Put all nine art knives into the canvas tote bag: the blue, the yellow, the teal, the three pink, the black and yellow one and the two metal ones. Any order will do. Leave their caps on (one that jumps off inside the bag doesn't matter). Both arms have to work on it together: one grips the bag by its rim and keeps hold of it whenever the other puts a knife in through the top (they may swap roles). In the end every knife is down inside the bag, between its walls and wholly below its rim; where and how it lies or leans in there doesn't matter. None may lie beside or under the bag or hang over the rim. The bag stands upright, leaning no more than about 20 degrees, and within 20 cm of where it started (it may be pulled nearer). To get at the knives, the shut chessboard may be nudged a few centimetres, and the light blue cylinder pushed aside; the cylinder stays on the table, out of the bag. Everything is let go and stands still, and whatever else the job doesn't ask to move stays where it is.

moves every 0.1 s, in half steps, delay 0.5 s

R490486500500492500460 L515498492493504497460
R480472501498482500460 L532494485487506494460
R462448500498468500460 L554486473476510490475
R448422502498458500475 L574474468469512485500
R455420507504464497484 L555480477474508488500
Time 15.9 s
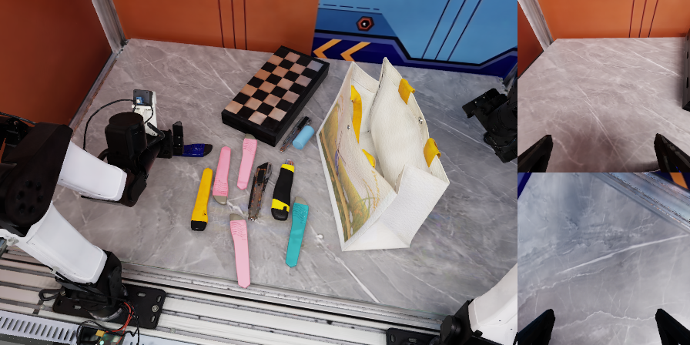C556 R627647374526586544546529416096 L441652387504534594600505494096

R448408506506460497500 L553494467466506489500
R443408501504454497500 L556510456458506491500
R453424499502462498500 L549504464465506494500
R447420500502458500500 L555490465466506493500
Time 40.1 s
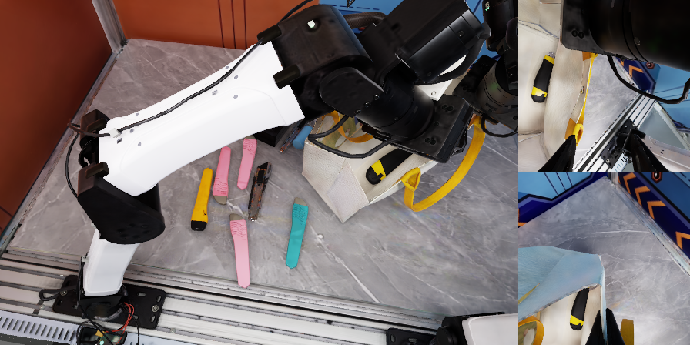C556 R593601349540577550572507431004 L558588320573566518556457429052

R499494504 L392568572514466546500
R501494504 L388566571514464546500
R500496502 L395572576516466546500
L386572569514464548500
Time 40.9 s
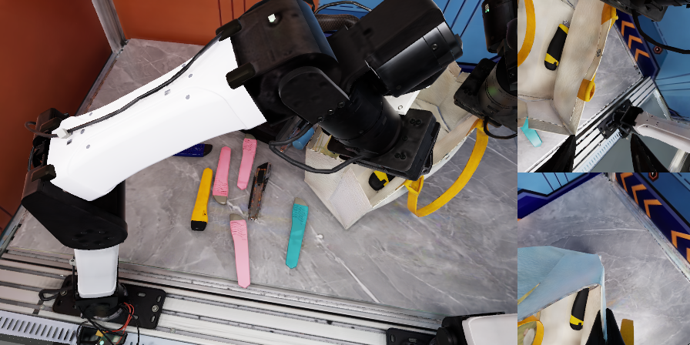C556 R593601348540578548572505431004 L545590313565575514565455439052

L401578579518468546500
L388584573516466546500
L386590571516462546500
L390586573516464546500
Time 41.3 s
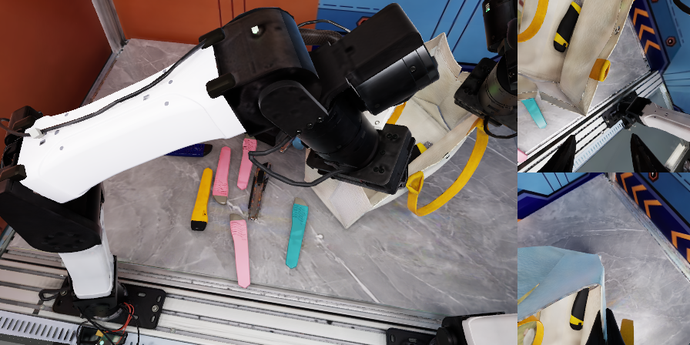C556 R593601348540578548572505431004 L539593310560579513570456444052

L388592573516462546500
L388596573515462544500
L391590575518466546500
L388590573518464546500
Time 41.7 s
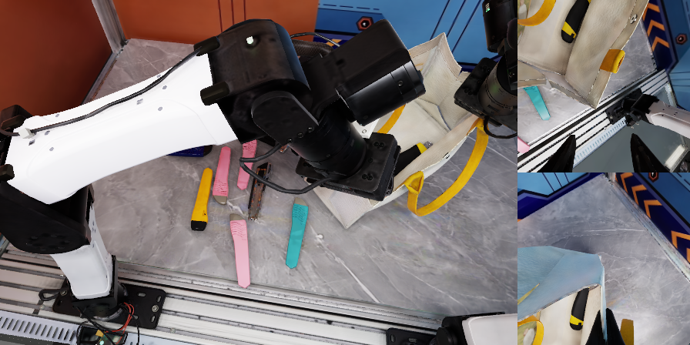C556 R593601348540578548572505431004 L535598309556582513575457449052

L388596573515462544500
L391590575518464546500
L386596573516464546500
L403572575521468541500
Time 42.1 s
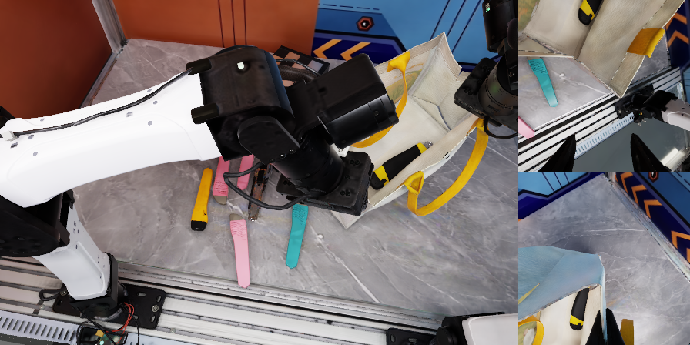C556 R593601348540578548572505431004 L528606308549586512581460457052

L388592571518466546500
L398574573521470543500
L386590573518466548500
L396574574522472545500
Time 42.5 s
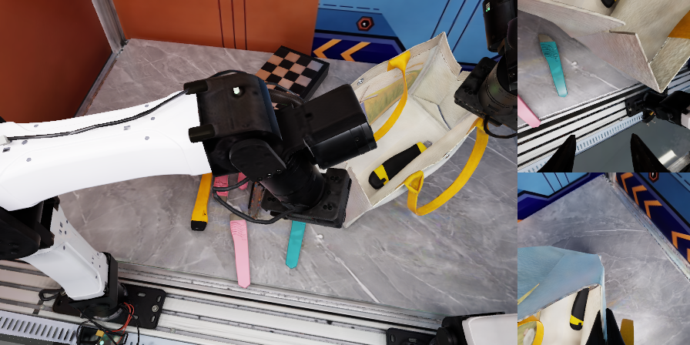C556 R593601348540578548572505431004 L523614307544589511585462464052

L384588570518468548500
L392572572522472545500
L394562572521474543500
L390572573522472545500
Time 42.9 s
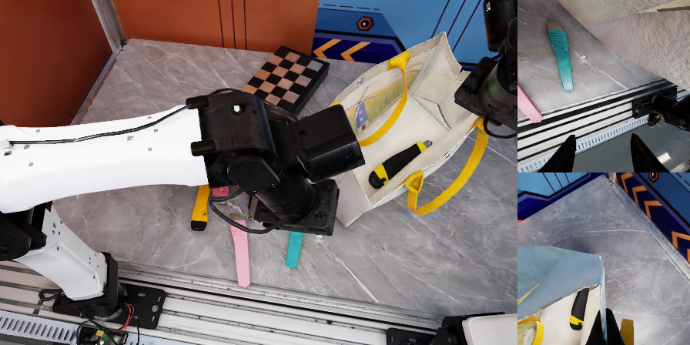C556 R593600348540578548572506431004 L520620306540591510589464471052

L392568572522474545500
L392564572522476545500
L386574573520472547500
L390570573522474545500
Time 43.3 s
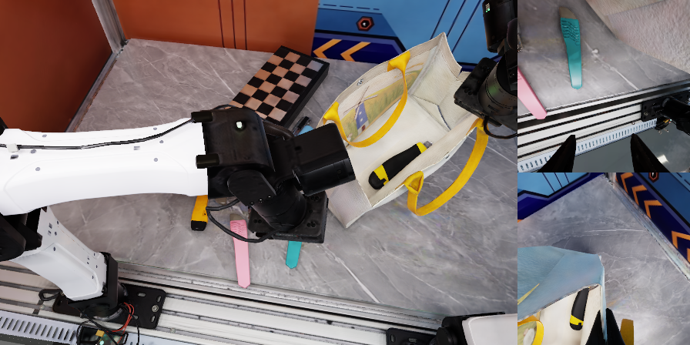C556 R593601348540578548572505431004 L517627305536593509592467478052

L390564573522476547500
L384572570520474547500
L388564571522476545500
L388562571522478547500
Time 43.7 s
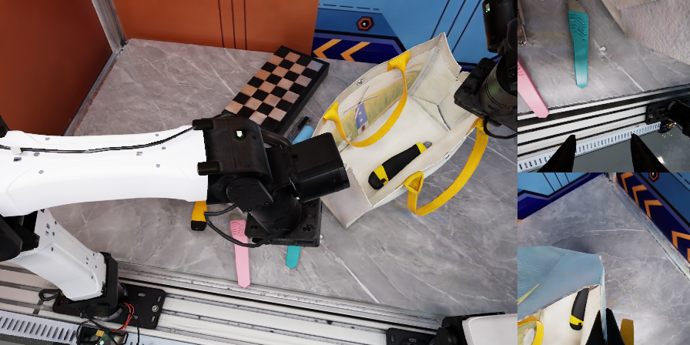C556 R593601348540578548572505431004 L515630305534594509593469481052

L396546572523480543500
L386566569520474547500
L384566570520476547500
L384562570520478549500
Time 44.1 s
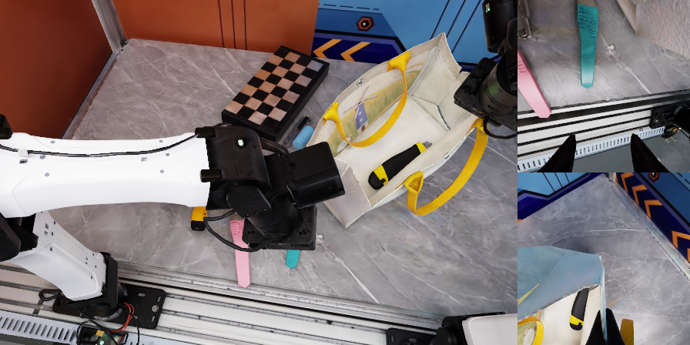C556 R593601348540578548572505431004 L513635305531595508595471486052

L383564568520476549500
L379576566518474550500
L377574565519474552500
L383560566520478549500
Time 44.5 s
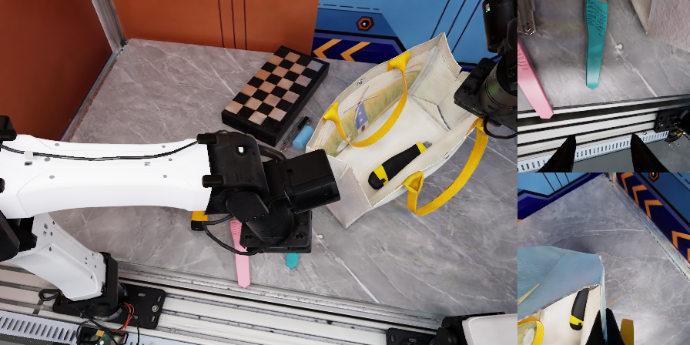C556 R593601348540578548572505431004 L511639305529595508596472490052

L387556565520480547500
L385558565520480547500
L383558564520482549500
L382558562518480550500
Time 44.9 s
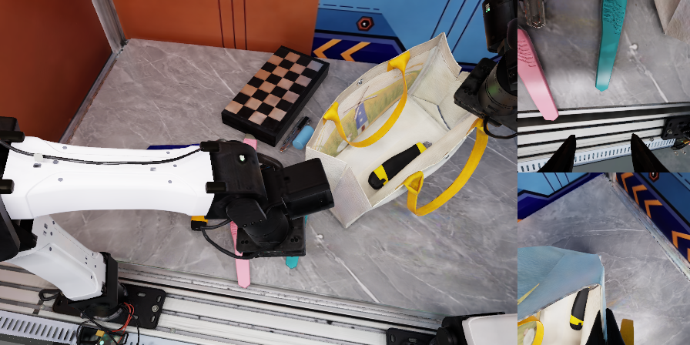C556 R593601348540578548572505431004 L509644305525597508597475494052

L382560562518480550500
L382558562519482552500
L380558562519482552500
L382558560519482552500
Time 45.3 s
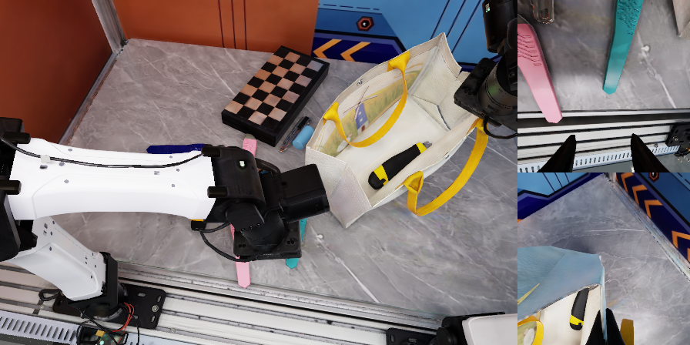C556 R593601348540578548572505431004 L507646305523597508597477498052

L378562560519482554500
L380558560519484552500
L380558560519484552500
L380560560519482552500
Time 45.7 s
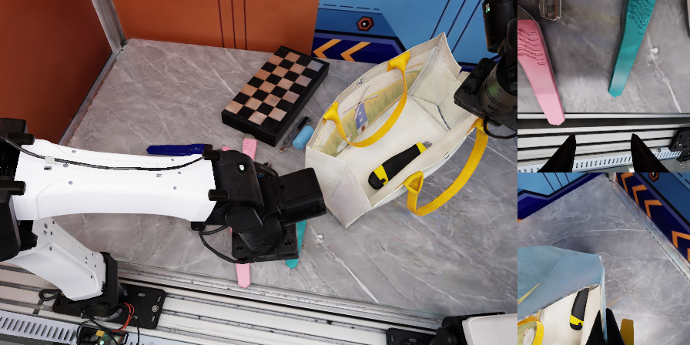C556 R593601348540578548572505431004 L506648305522597507597477501052

L380560558519482554500
L380554558519484554500
L382550560519486552500
L382546560519488552500
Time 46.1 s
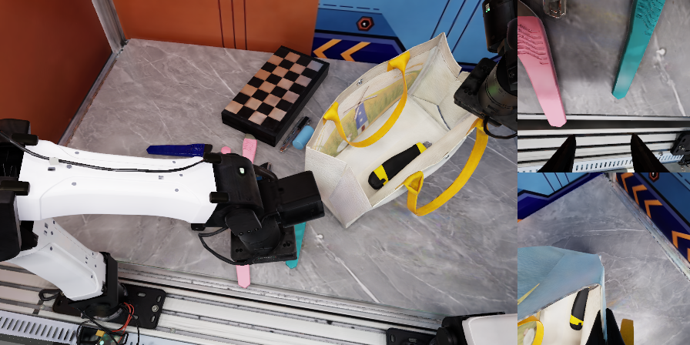C556 R593601348540578548572505431004 L506650305521597507598478503052

L382546560519488552500
L384546557519488552500
L384546557519488552500
L391538552520490547500
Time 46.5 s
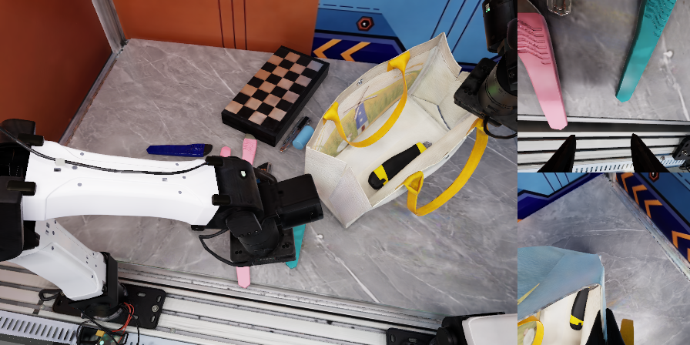C556 R593601348540578548572505431004 L505652305520598507598479505052

L409522541519494541500
L432506531517498532500
L449500524516500524500
L460500519513500520500
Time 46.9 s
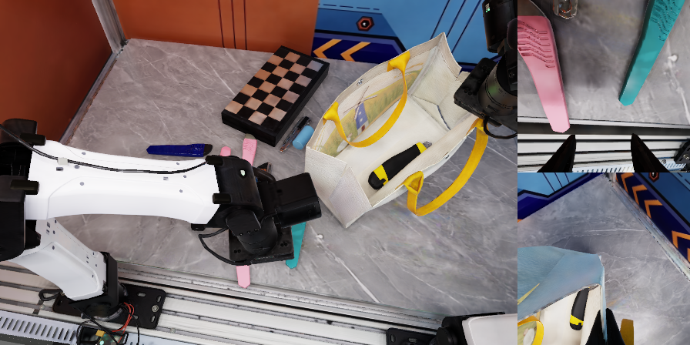C556 R593601348540578548572505431004 L503654307518598507598482508052

L470500513510500515500
L479500509506500509500
L488500504
L496500501
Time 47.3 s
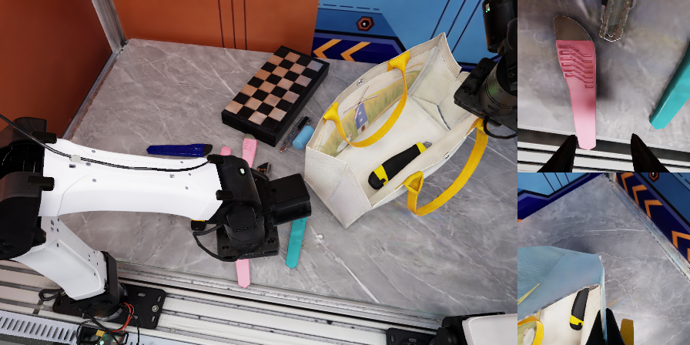C556 R593601348540578548572505431004 L496658310507599510599492510052

hold
hold
hold
L503516504500498498495
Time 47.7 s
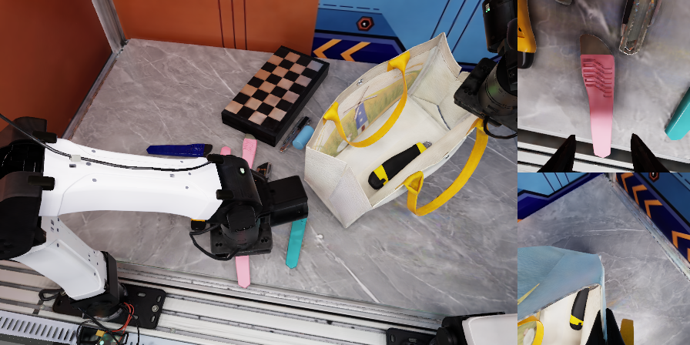C556 R593601348540578548572505431004 L491658313499599515600500509052

L501530508500498498495
L504538512
L510528511
L516522510501502494500
L518518509501502494500
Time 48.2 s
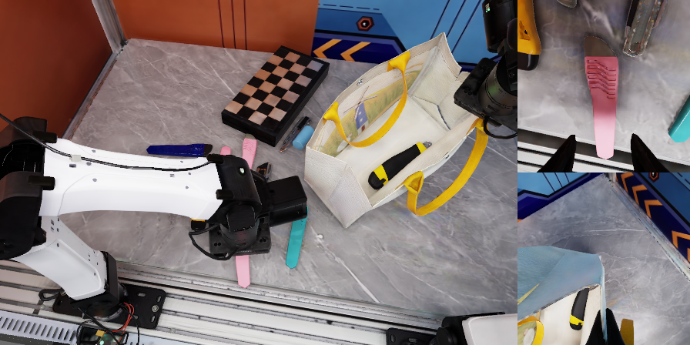C556 R593601348540578548572505431004 L490658313497599516600501509052

L513520508
L511520506
L511520506
L513520506
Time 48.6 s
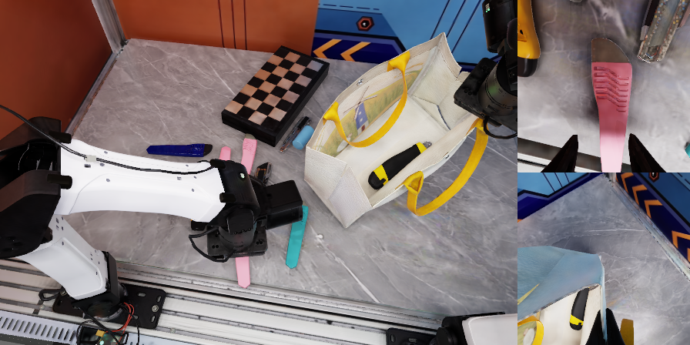C556 R593601348540578548572505431004 L489663314495599515599503511048

L513518506
L513512506
L511506504
L511502504
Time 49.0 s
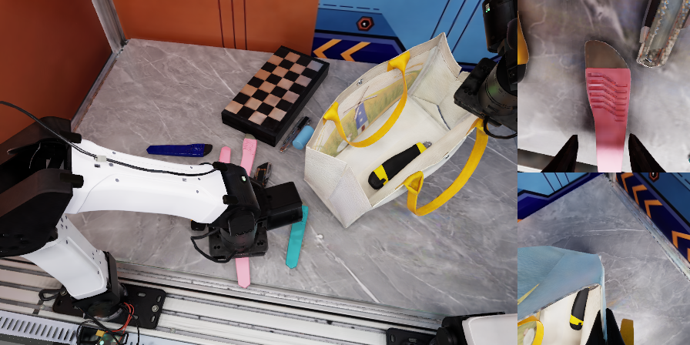C556 R593601348540578548572505431004 L489666314496599515599503510048

L509502503
L509502503
L509502503
L506502501
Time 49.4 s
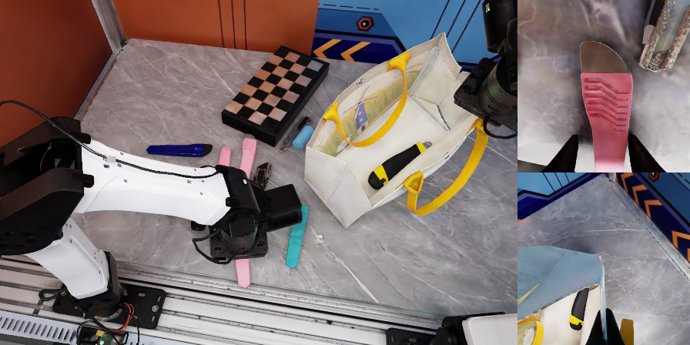C556 R593601348540578548572505431004 L489668315496599515599502510048

L504502501
hold
hold
hold
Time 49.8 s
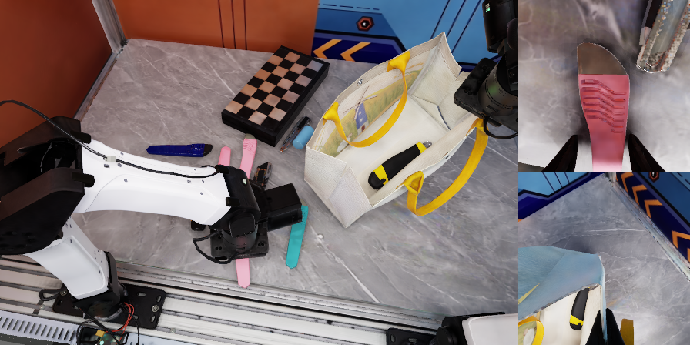C556 R593601348540578548572505431004 L490668315497599516599502510048

L500500498500500500460
L500500498500500500460
L500500498500500500471
L500500498500500498472
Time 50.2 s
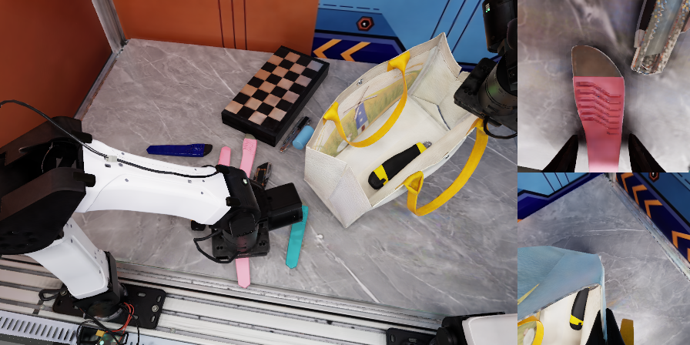C556 R593601348540578548572505431004 L490668315498599516600501510048

L500500498500500500472
L500500498500500500472
L500474498
L500448498
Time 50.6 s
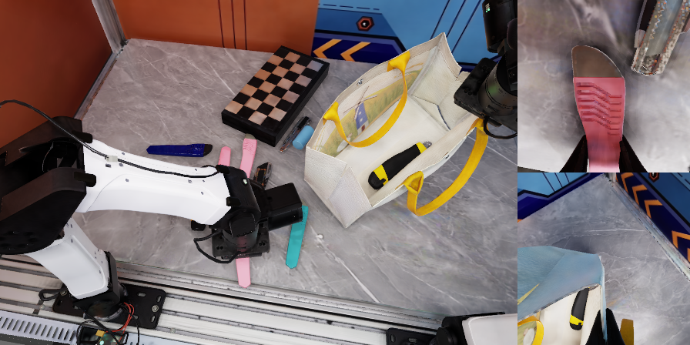C556 R593601348540578548572505431004 L490668315498599516600501510029

L505402505503502493490
L515360516506506485490
L521338529511510478490
L514336534515514477490
L508348535515518481490
L510352535517520483490
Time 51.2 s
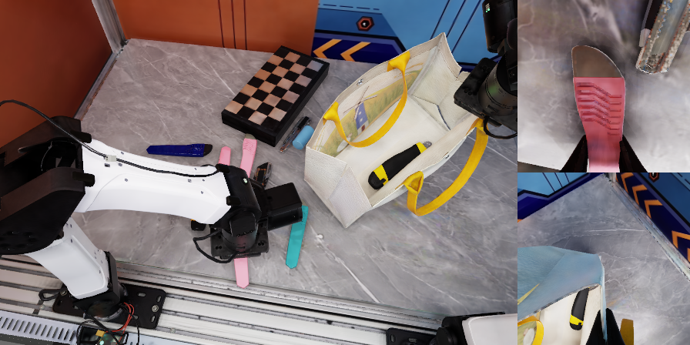C556 R593601348540578548572505431004 L489668315496599515599502510029

L521350539521522482490
L529348542525526480490
L538350545529528479490
L544354546531530481490
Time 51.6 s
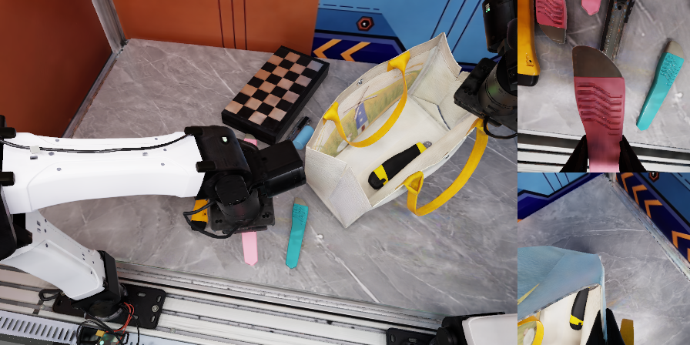C556 R593601348540578548572505431004 L495644320510597521599488506029

L556366546532530483490
L567376548534532484490
L577388548534532486490
L583392549536534486490
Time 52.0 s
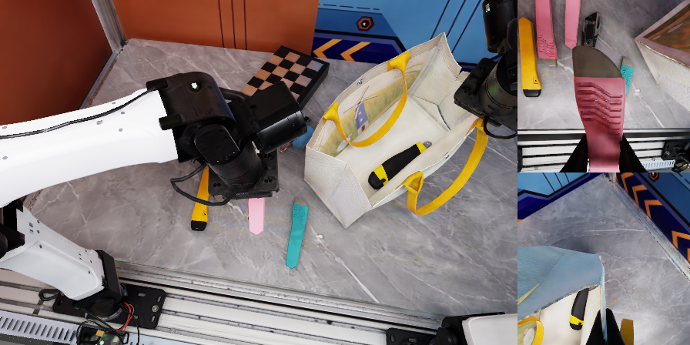C556 R593601348540578548572505431004 L499622325523593527597478494029

L584408543534530486490
L581424539532528487490
L572436533528524487490
L580440532530524485490
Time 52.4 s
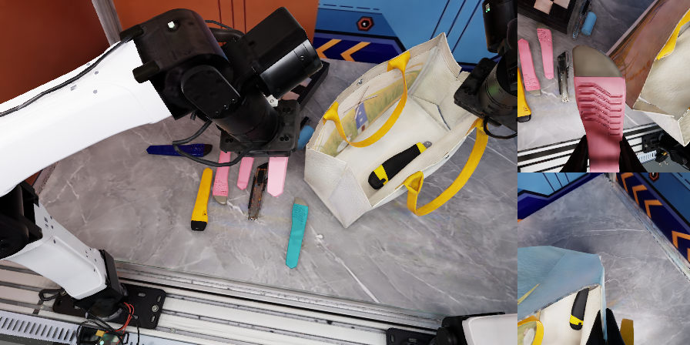C556 R593601348540578548572505431004 L507604331536587535593470479029

L590440530530524483490
L592442528529524481490
L598452527529524481490
L601464522530526483490
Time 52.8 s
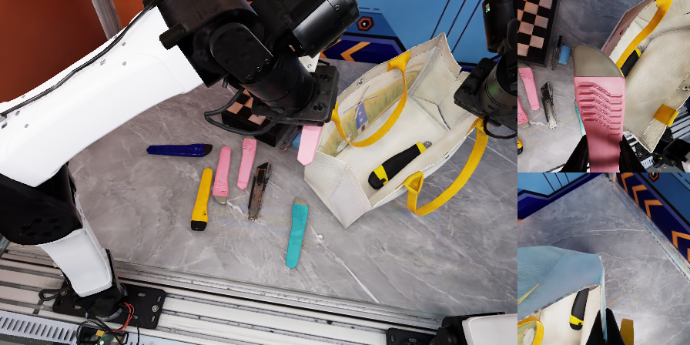C556 R593601348540578548572505431004 L521592338546579540586470459029

L600466516530526483490
L601480512528524483490
L597492509526524486490
L590496508524522486490
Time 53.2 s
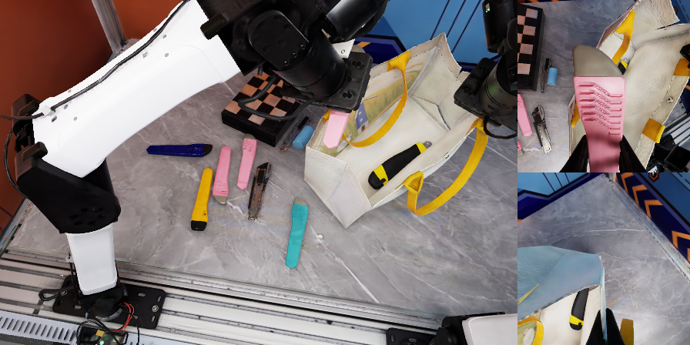C556 R593601348540578548572505431004 L531589342552575542582472449029

L584512507520520489490
L578526508519518491490
L570532507517518491490
L566542507515516493490
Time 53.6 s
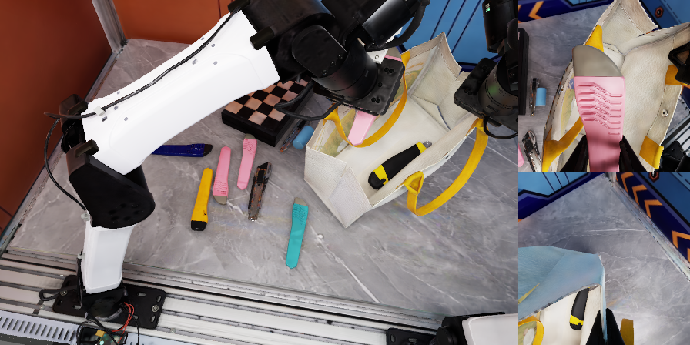C556 R593601348540578548572505431004 L543592345556571542575477438029

L564544510513514494490
L560538508513514492490
L562540510513512490490
L565542512513512490490
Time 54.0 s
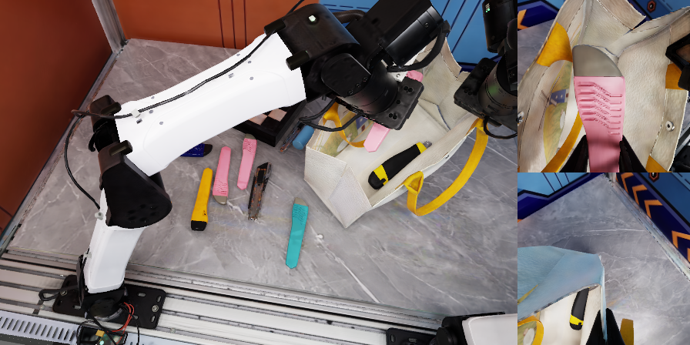C556 R593601348540578548572505431004 L553599347559569542570483430029

L567532513512510488490
L570536517513510490490
L570540519513508490490
L565532516513508490490
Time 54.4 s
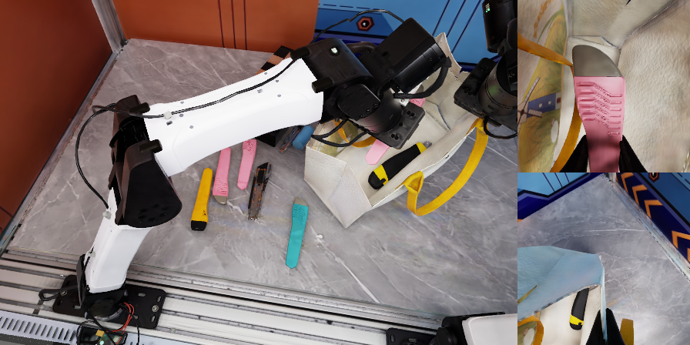C556 R593601348540578548572505431004 L558613348557572540566489426029

L566524518512506488490
L564510518514506486490
L564496518516504483490
L559488517515504481490
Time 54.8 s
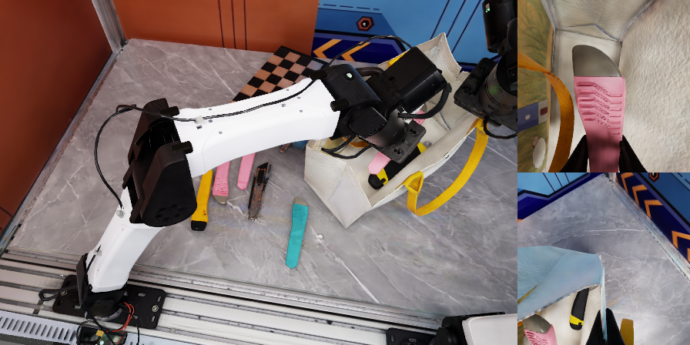C556 R593601348540578548572505431004 L564624351556573540564493424029

L553476514513504482490
L550472510513504482490
L548470510511504482490
L546470509512502484490
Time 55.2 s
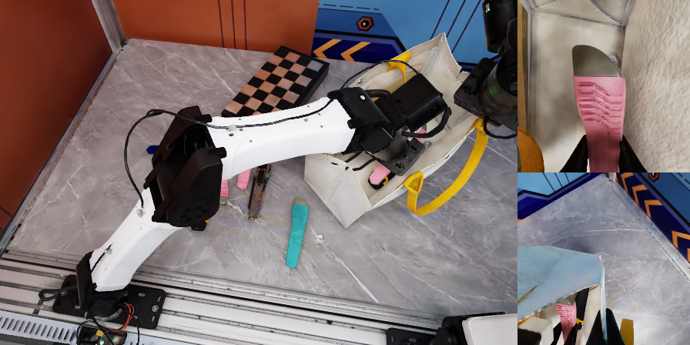C556 R593601348540578548572505431004 L568636353554575539563496422029

L544474509510502484490
L542476507510502484490
L539478506510504484490
L541476505510504484490
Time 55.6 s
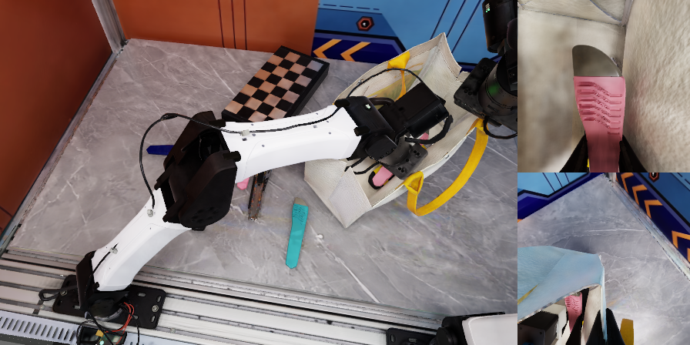C556 R593601348540578548572505431004 L572640355554574541562498421029

L539474504510504484490
L537472504508502485490
L533472503508502485490
L533472503508502487490
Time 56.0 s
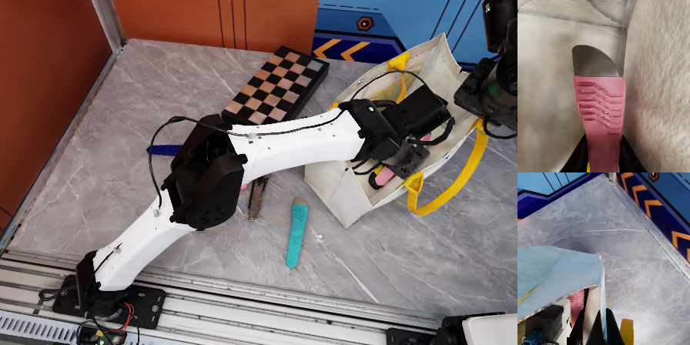C556 R593601348540578548572505431004 L574642356554573541562499421029

L531472501508502487490
L531472501508502487490
R496500503 L526474500506502487490
R496498503 L522478496504502489490
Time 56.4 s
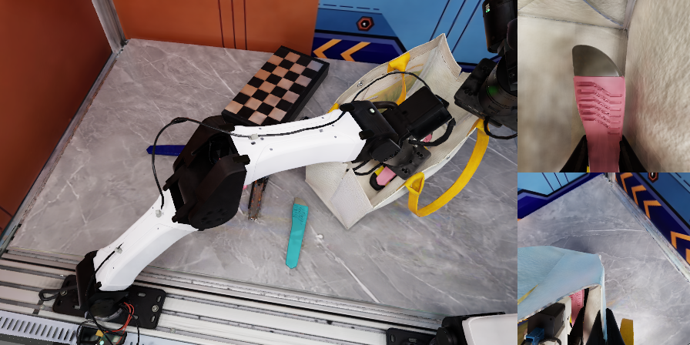C556 R594601348541578548572505431004 L574643356555572542561499421029

R496498503 L515484495503502493490
R498498502 L511490494
R497498505 L507494493
R497498505 L505498493
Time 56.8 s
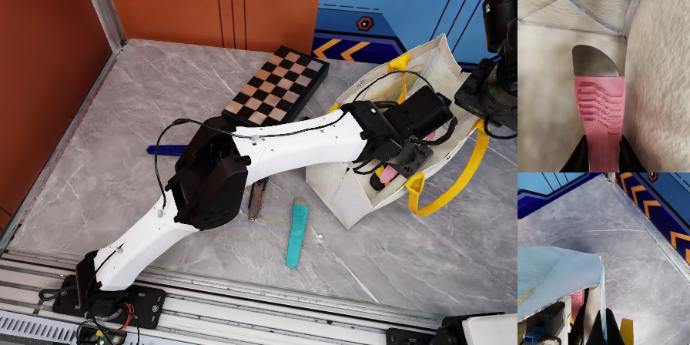C556 R594601348541578548572504431004 L576642357556571543562499421029

R497498505 L503500493
R499498504 L501500494
R499498504 L501500494
R499498504 L501500494
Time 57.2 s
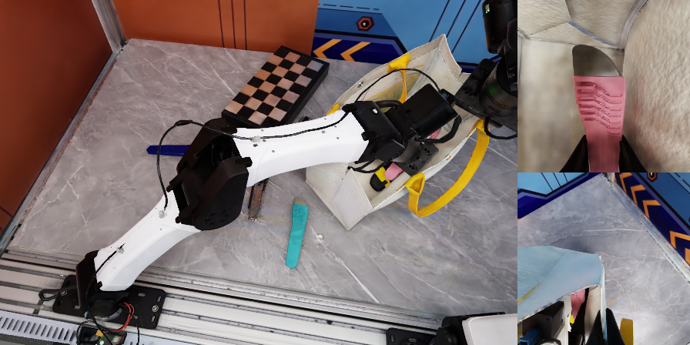C556 R594601347541578547572504431004 L578639358559567545561499421029

R499498504 L501500496
R501498504 L501500496
R501498504 L501500496
R501498504 L501500496
R499498504 L501500496
R499498504
R501498504 L501500496
R501498504
R501498504
R499498504 L499500496498502500520
R499498504 L499500496498502500520
R499498504 L499500496498502500518
R497496509 L501500496
R497496509 L501500496
R497496509 L501500496
R497496509 L493482493
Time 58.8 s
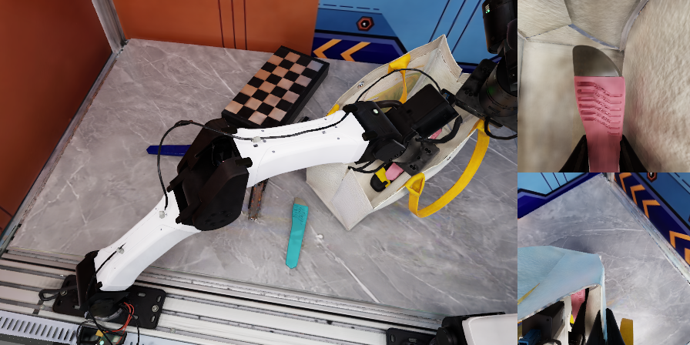C556 R594601347542578547572503431004 L578639358559567545562499421038

R497496509 L484462488496502499500
R497496509 L469430483495500497500
R497496507 L452396477495500497500
R497494507 L439368473495500495500
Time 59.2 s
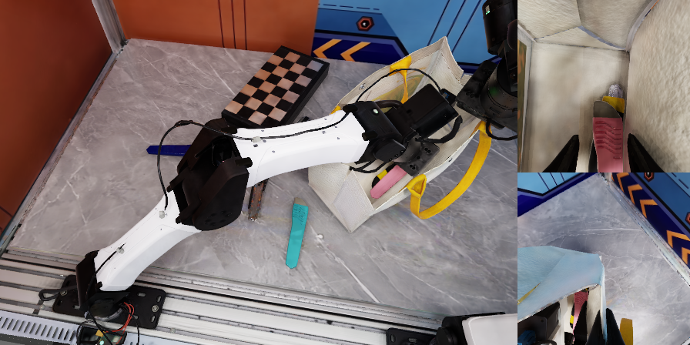C556 R594601347542578546571503430004 L578639358559567545562499421047

L431358477
R501502492 L426366480
R505508481489498496497 L417380487501496504500
R509510478489500494497 L407386489504498510500
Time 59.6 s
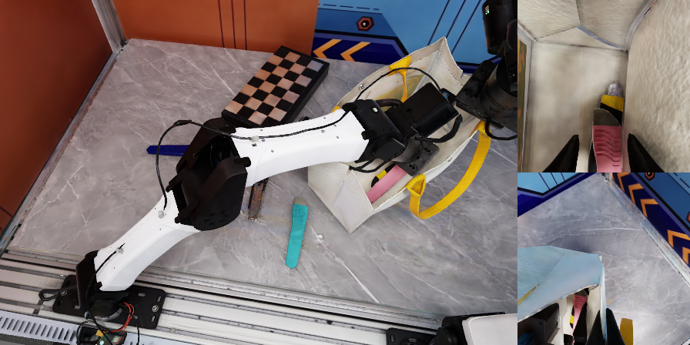C556 R594601347541578547572504430004 L577637357559568544561499421047

R509512478487500492497 L397382488508500513500
R509510478487500492497 L387396492513502518500
R509510480489498494497 L382416497516506522500
R508508485491498493497 L383442503517506528500
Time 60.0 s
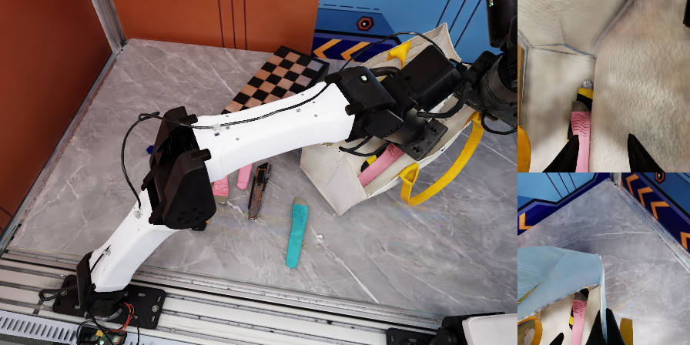C556 R593599351538576552571512431004 L571618350563566540558493419047

R504504489495498495497 L381462515517506530500
R505502493 L376474524516506534500
R503502495 L375478530515504532500
L367484544514502534500
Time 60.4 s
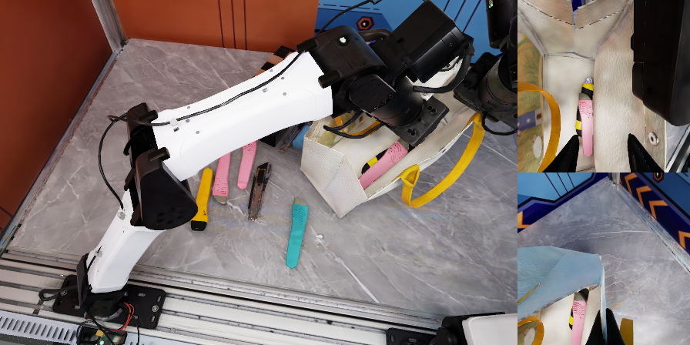C556 R593600350539577551571510431004 L562601344565567536553493416047

L362488549514502534500
L366496548512502535500
L366508548510502535500
L368518546510504535500
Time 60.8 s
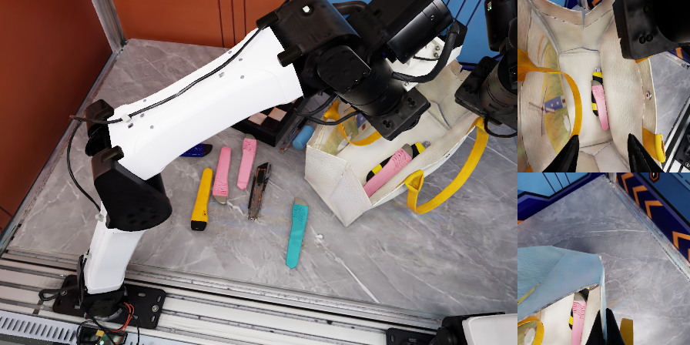C556 R594600348540578549572506431004 L551594340562571533545502411047

L372524545510504535500
L376530545510504535500
L380534546509506533500
L382538546507506531500
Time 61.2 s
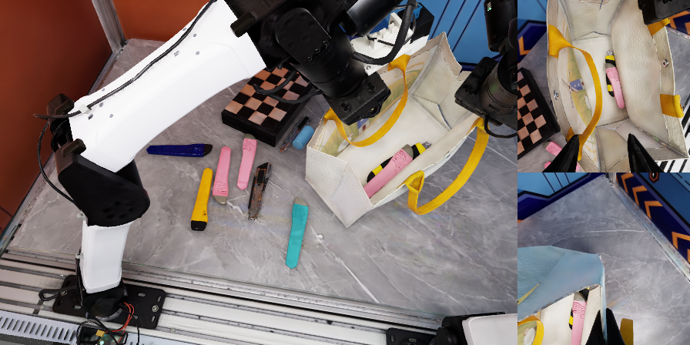C556 R594601348540578548572505431004 L537590343556576532540509409047

L384542545505504532500
L388546545505506530500
L389550540505506530500
L391554540504506528500
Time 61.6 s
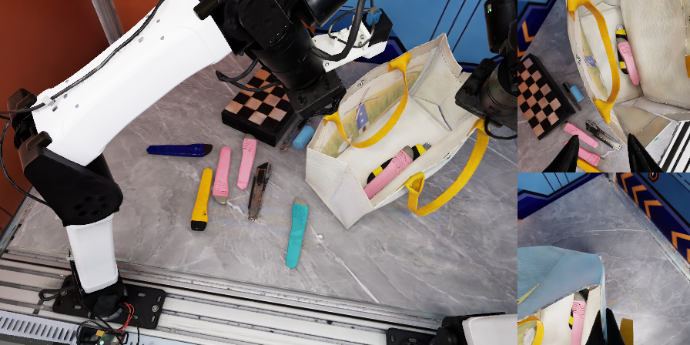C556 R594601348540578548572505431004 L523594347548582531533515407047

L396552543504506526500
L398550545504506524500
L419534538505504519500
L420538533505504517500
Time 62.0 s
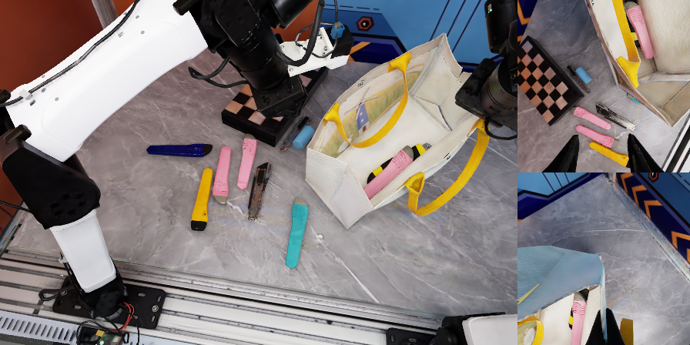C556 R594601348540578548572505431004 L512599351541587528527518405047

L418544532503506518500
L405556536501504520500
L416544534501502518500
L418546532501504518500
